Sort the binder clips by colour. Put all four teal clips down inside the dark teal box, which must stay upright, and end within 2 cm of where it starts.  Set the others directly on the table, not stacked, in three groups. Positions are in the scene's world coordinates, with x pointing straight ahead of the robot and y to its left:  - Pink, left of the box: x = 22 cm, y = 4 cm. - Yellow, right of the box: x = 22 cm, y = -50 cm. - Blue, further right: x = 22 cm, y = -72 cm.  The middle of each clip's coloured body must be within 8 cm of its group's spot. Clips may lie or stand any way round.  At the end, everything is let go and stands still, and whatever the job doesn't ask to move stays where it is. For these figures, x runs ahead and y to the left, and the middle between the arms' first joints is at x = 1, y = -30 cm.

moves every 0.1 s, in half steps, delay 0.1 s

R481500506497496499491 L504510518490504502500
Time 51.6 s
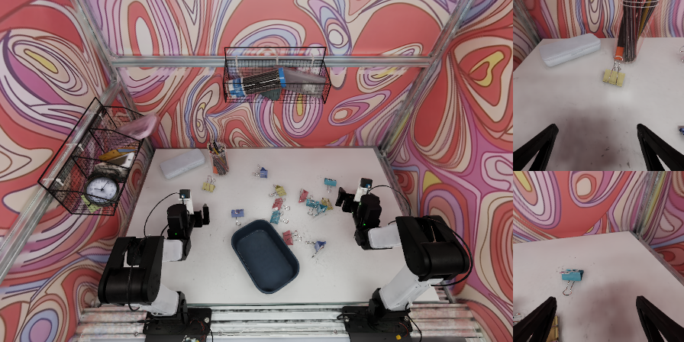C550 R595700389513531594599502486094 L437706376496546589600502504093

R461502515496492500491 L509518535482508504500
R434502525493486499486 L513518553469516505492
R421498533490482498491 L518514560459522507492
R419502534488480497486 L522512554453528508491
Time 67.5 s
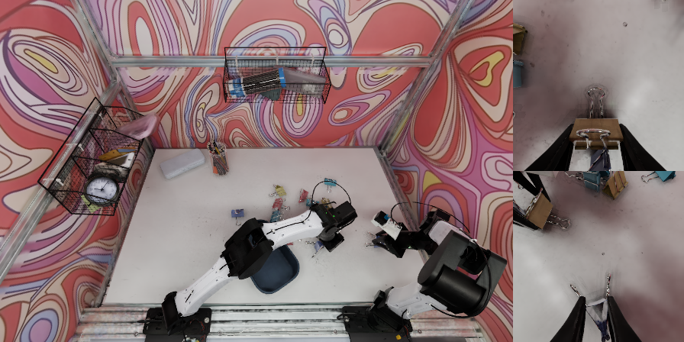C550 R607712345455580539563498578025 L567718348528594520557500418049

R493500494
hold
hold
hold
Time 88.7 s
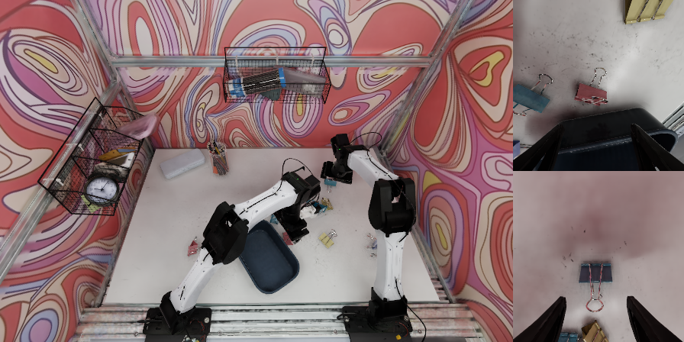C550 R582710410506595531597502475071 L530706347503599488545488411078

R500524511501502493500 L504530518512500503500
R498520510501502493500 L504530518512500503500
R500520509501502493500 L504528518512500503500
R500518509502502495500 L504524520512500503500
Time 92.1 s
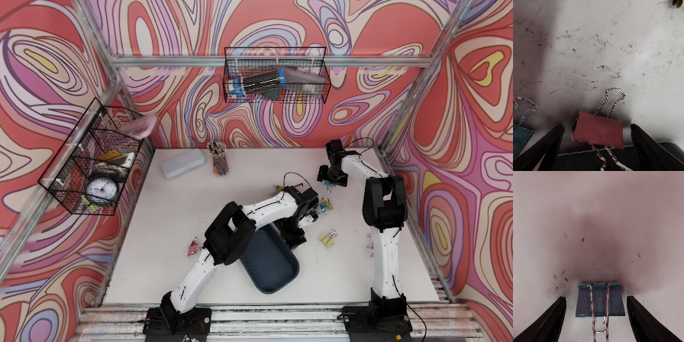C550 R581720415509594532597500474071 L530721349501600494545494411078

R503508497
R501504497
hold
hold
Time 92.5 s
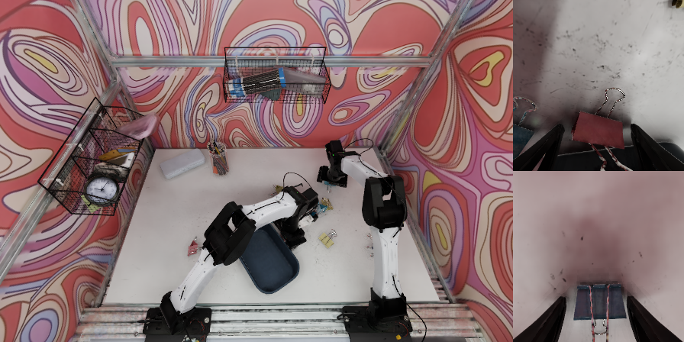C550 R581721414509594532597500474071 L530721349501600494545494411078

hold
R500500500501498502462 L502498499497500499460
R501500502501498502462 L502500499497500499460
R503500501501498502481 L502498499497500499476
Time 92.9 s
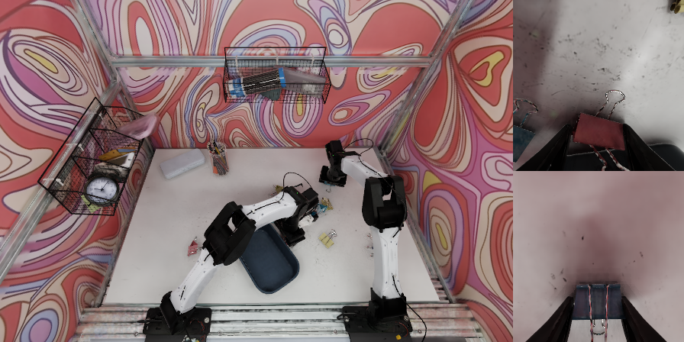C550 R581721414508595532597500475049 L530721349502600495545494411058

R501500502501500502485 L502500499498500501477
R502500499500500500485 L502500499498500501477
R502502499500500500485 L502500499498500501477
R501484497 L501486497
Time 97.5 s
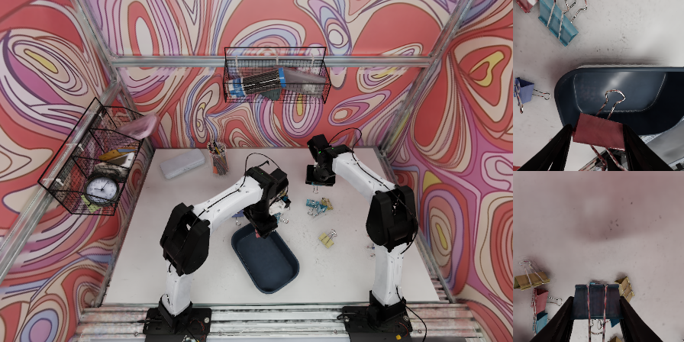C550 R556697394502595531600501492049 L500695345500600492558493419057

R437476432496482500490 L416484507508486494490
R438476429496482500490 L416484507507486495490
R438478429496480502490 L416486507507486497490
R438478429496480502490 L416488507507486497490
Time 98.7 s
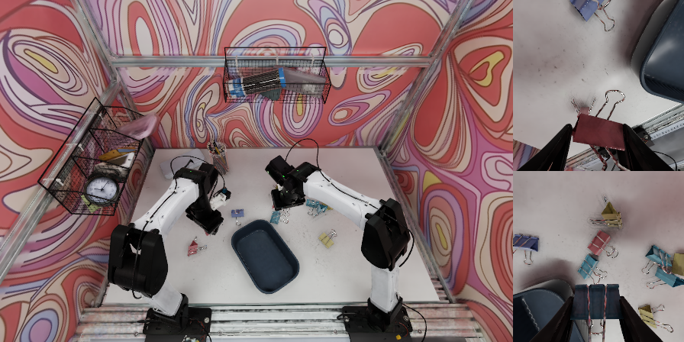C550 R522694367493596526596499529049 L455695346503600494581494441057

R435494433496480502490 L416512502506490499490
R435498437496480502490 L417514504506492499490
R436506439496482502490 L421522504506492499490
R435516441494484501490 L423530504506494499490
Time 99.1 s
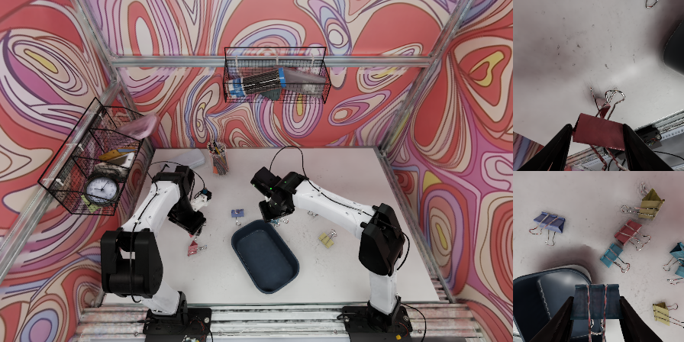C550 R511694357489596524591500541049 L441698346503600494586494449057

R436530445493484499490 L432544504506494499490
R435542448493484499490 L437556506506496499490
R445554454496486500490 L453570508504498500490
R448562462496488502490 L465580511504498500490
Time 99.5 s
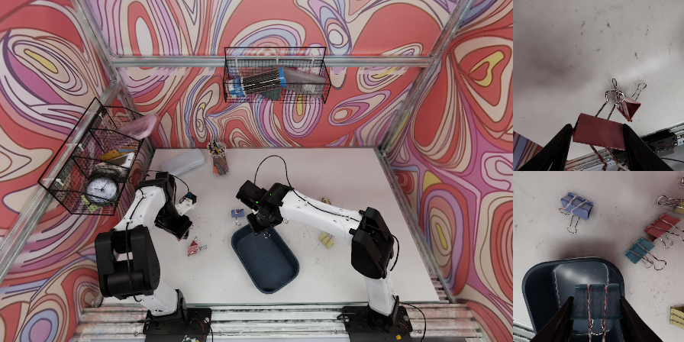C550 R502700348489597521587499550049 L430706345504600495589494455057

R467548475496492502490 L480558513
R481558482496494500490 L488548516507500501490
R489560485 L492538517507502501490
R491562484497496499490 L493540510
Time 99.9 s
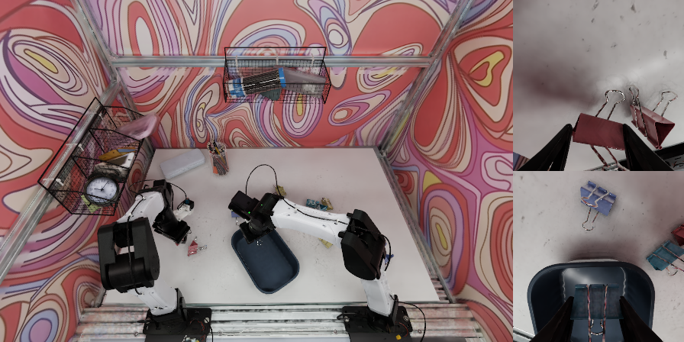C550 R498707346487597521585500553049 L428714346503600496589495455057

R491550484 L495532504
R492544488 L495524504
R494538492 L495518504
R499538492 L496518502
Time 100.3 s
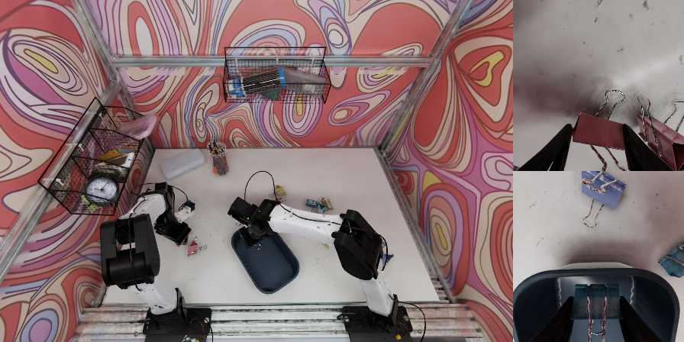C550 R497712345487597521584500554049 L428717347503600497589496454057

R500540489 L497518499
R501538488 L499518498
R501536488 L498514496
R501534488 L498510496
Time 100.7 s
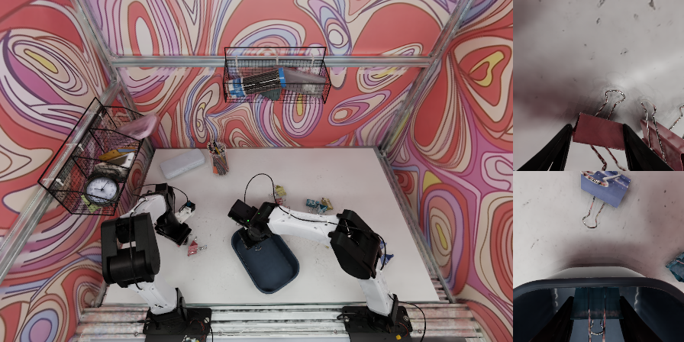C550 R496715345486597521584500554049 L428719347503600497589496454057

R503536488 L498508496
R503530488 L498508496
R505526487494498496490 L498508496
R503520488 L498506496
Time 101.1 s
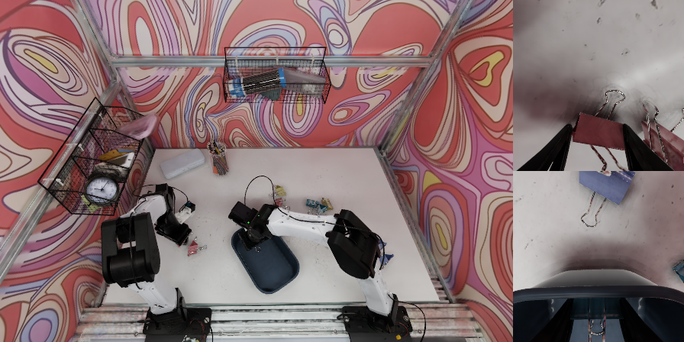C550 R496718345486597521584501554049 L428720347503600497589496454057

R503518488 L499504498
R503516488
R503516488
R504514489
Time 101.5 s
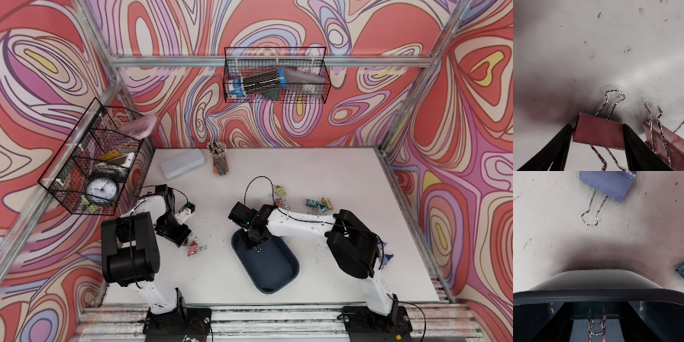C550 R496718345486597520584501554049 L427720347503600497589496454057

R504510489
R503506492
R503504497
R504502498
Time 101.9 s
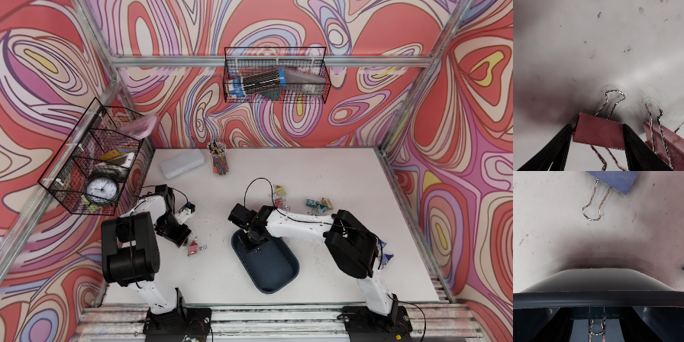C550 R496720344487597519584501555049 L427720347503600497589496454057

R504502500
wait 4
R502500499502500499528 L502500499502500499522
R500498500502500499528 L502500499502500499522
R501498502502500499519 L501498502502500499517
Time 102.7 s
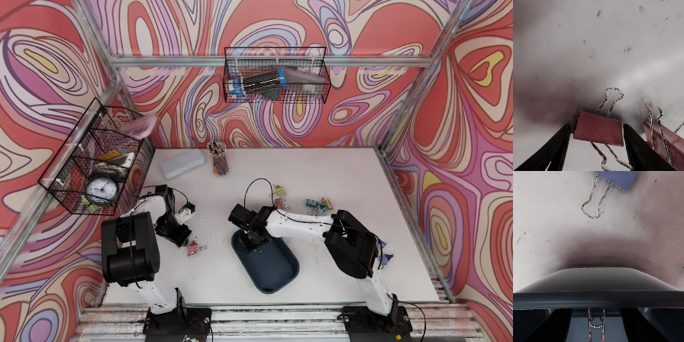C550 R497720344487597518584501555066 L427721346503600497589495454069

R499496503 L500494504
R500476500 L500478504
R500458500 L500464504
R498424501503502503500 L501440506
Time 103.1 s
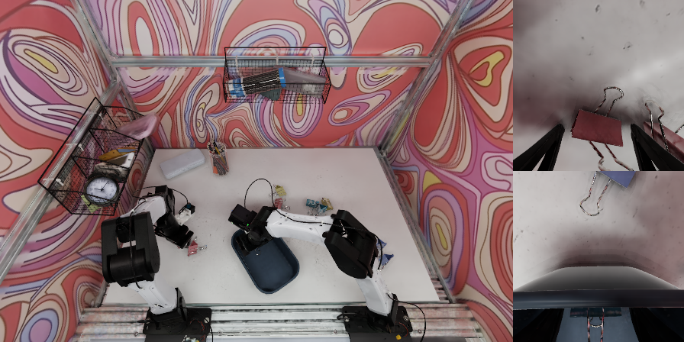C550 R497720343489598518584500555076 L427721346503600496589495454078

R492390506507504506500 L499418507
R478362525516514511500 L500410504
R471346539523522512500 L502414495
R465372555525526513500 L505428487
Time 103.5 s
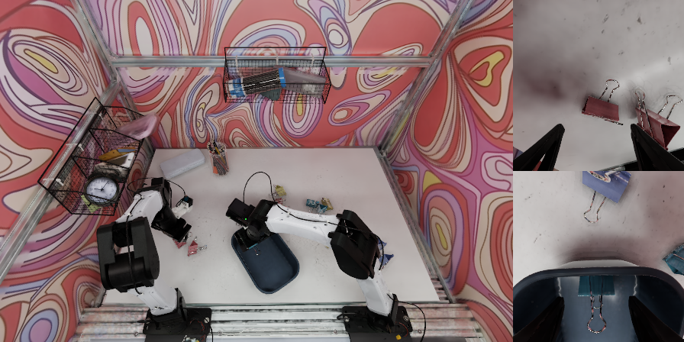C550 R495710345489597520585499553076 L427710348503600499589497454078

R468410562524528509500 L506438484
R471468568519530504500 L505450487
R471512572518530501500 L504458489
R475540572518530501500 L506468493
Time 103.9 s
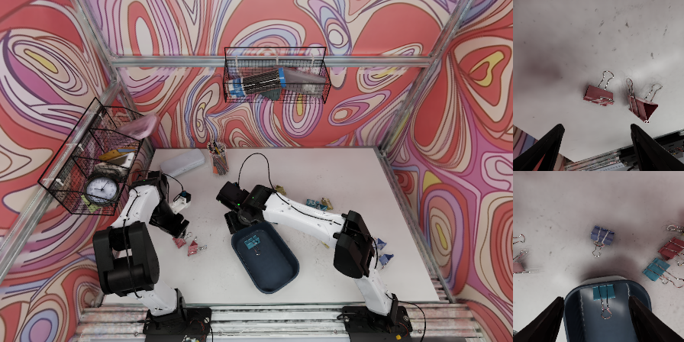C550 R487697355485593534591499541076 L427703347503600497589496454078

R474542570519528504500 L504476494
R480516559517522510500 L504480498
R478510560519520513500 L503480501
R479506557519518513500 L503480501
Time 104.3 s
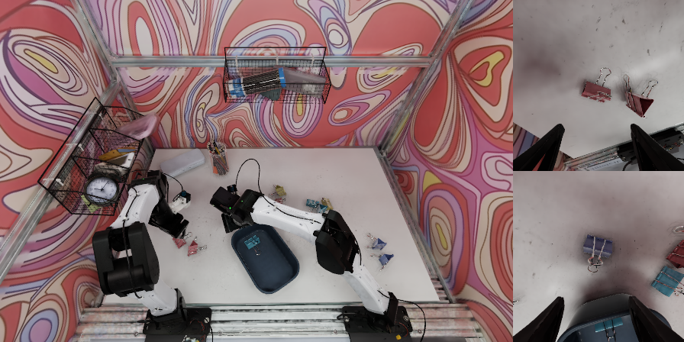C550 R485705360491592538594495534076 L427702346504600496589495454078

R479514555518516512500 L503480503
R485514544513512510500 L503484503
R487510541510510509500 L503490501
R489504540510508509500
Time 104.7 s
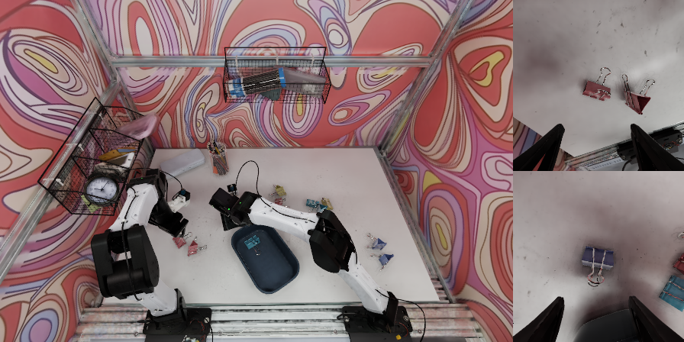C550 R483709364491590543596496529076 L427700347503600498589496454078

R491506539510508509500
R492508536510508507500
R493508534508506508500
R494508531507506506500
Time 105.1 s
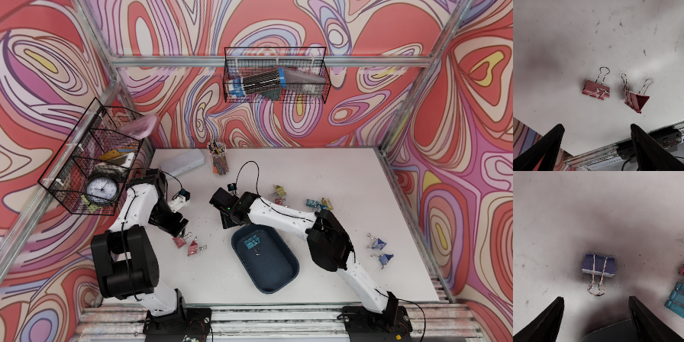C550 R482712366489589544596497528076 L427700346504600497589495454078

R496510530506506504500
R498512529506506504500
R496508526506504504500
R496498526507504506500
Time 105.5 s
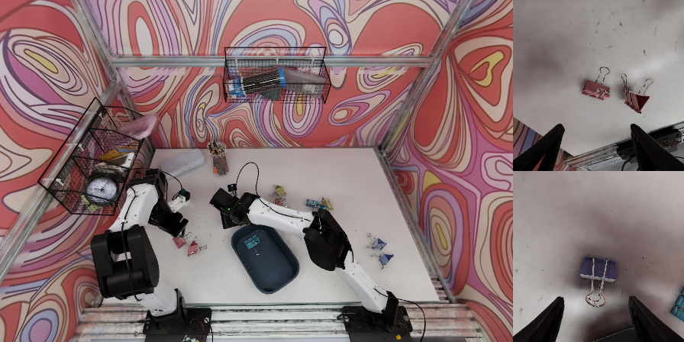C550 R482714368490589544596497527076 L427700346504600497589495454078

R497494523506504504500
R498494521506504504500
R500496520505504502500
R500496520505504502500
R499496518505504502500
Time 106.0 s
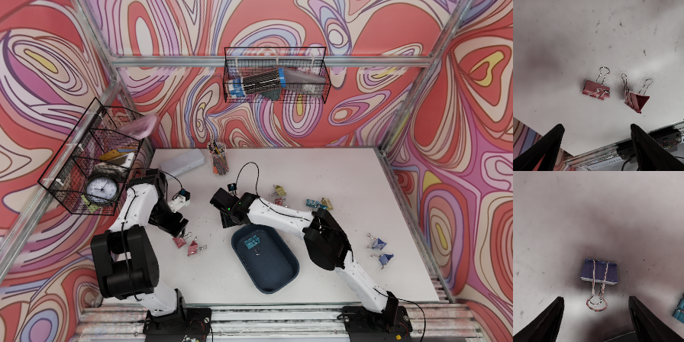C550 R482714369489588545596498527076 L427700346504600497589495454078

R498494514
R493490510
R493490505
R495494502
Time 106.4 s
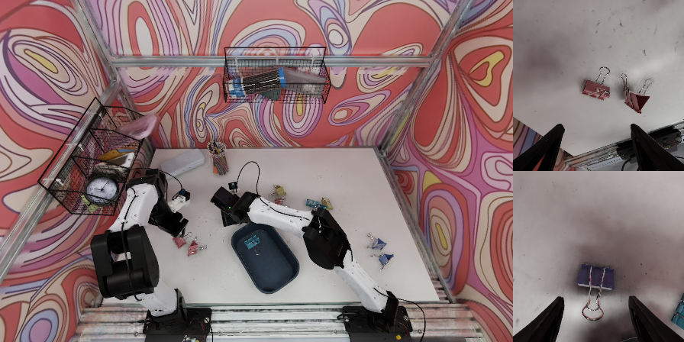C550 R482714371489587547597498525076 L427700346504600497589495454078

hold
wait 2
R499512507
R499522513
R498526516501500502500
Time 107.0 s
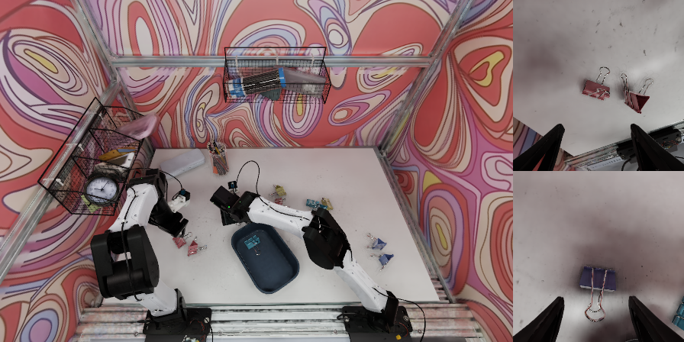C550 R481714371489587548597498525076 L427700346504600497589495454078

R501526517
R499520513
R500522511
R501528506
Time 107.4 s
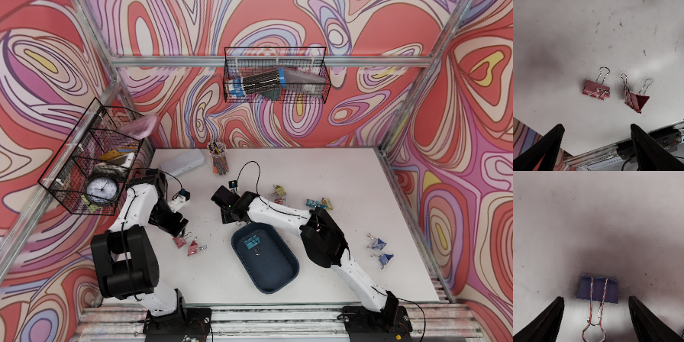C550 R481716374488586549597500524076 L427700346504600497589495454078

R502524504
R502520504
R499516507
R498512505
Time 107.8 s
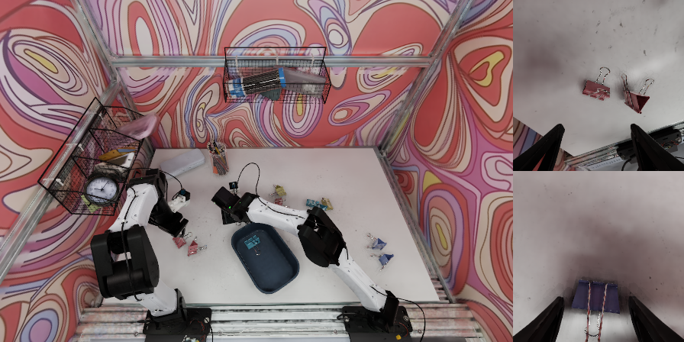C550 R481720375489587549597499523076 L427700347504600497589496454078

R499510503
R498506501
hold
hold
